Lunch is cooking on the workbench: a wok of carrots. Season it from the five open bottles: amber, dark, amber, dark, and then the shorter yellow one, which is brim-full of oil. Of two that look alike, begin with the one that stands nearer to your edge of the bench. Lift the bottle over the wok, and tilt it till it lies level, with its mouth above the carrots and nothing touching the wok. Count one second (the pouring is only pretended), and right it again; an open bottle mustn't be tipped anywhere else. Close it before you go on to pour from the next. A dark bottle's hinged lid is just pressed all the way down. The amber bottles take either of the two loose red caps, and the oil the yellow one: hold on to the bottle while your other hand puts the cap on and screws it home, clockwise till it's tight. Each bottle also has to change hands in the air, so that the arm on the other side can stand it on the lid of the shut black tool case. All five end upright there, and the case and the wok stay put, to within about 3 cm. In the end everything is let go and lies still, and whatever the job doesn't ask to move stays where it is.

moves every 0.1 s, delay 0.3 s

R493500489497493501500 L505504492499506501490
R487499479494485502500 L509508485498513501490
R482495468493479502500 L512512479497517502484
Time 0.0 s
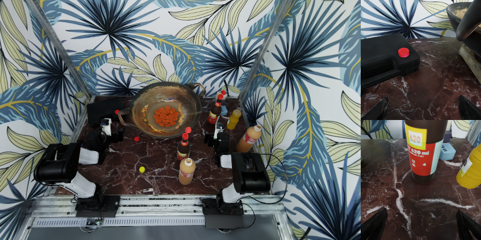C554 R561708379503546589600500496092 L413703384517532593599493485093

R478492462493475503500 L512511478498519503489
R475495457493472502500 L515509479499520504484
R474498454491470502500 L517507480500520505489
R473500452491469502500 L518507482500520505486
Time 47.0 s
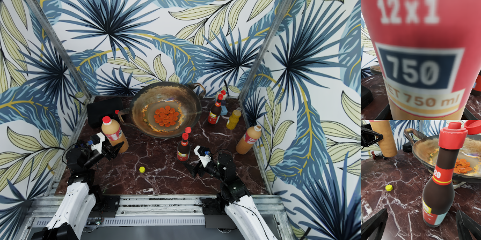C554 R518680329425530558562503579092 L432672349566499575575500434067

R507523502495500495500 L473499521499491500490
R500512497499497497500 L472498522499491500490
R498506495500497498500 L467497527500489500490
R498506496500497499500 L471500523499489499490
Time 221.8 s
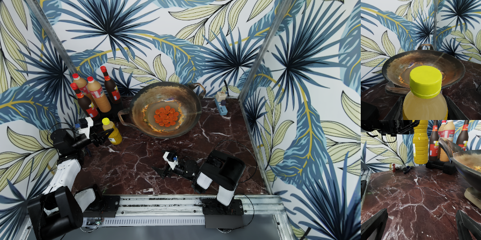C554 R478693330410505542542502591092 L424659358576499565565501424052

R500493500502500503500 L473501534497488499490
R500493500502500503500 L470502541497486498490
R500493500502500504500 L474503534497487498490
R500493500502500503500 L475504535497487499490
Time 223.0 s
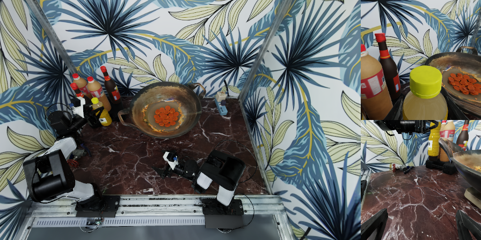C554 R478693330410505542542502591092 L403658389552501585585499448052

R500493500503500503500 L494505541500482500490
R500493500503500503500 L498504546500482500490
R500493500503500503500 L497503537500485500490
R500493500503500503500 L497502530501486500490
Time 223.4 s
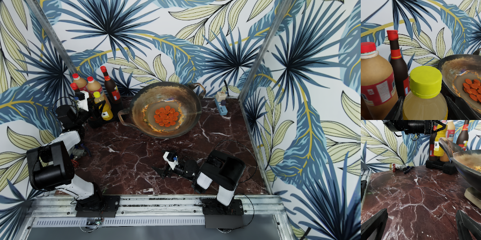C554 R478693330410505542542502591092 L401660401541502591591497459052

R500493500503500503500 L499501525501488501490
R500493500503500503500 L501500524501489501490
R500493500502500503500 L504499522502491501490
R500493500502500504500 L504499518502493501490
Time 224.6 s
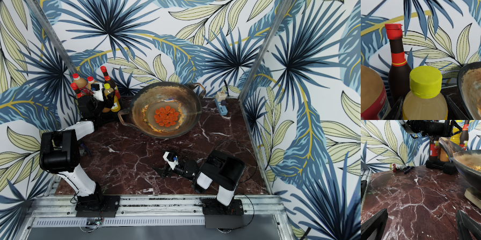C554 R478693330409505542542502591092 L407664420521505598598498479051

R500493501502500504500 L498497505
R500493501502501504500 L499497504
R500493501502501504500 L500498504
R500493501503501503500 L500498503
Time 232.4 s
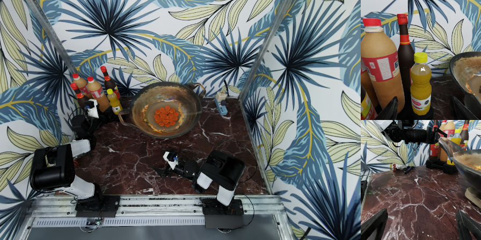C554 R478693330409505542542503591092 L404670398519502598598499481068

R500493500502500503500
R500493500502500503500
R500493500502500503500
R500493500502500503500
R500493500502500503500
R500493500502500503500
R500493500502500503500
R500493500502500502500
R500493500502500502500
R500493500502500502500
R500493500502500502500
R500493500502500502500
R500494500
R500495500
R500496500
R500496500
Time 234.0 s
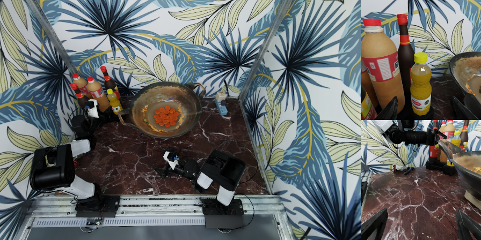C554 R478692330409504542542503591092 L404670397519502598598499481068

done
